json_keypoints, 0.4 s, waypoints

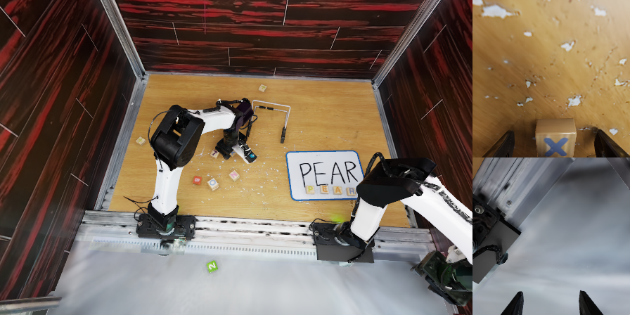R -130 -440 174, 0 0 -100, -75 -67 0, 50. L 311 96 17, 1 1 -100, -78 63 0, 67. Camera -173 49 889, 46 3 -89, 5 -100 0
{"right": {"points": [-129.7, -439.0, 294.5, -104.0, -416.4, 174.3, -155.9, -462.7, 174.6]}, "left": {"points": [309.3, 95.3, 136.5, 276.8, 123.4, 16.3, 344.5, 68.8, 16.7]}}

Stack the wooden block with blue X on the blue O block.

{"right": {"points": [-129.7, -439.1, 294.5, -103.7, -416.2, 174.3, -156.2, -463.1, 174.7]}, "left": {"points": [309.3, 95.2, 136.5, 292.7, 110.1, 16.4, 328.2, 81.6, 16.6]}}
